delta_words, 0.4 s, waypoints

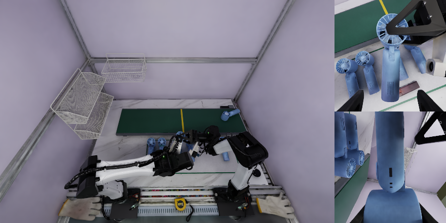R 88 731 398, -100 0 3, -1 -96 -26, 56. L 46 703 293, 18 72 67, 93 9 -35, 68. Camera 894, 1 78 63, 100 -1 0

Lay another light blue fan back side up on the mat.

R close 14 L right 11 down 45 away 42 tipaway 2 cw 1 tipright 1 open 1
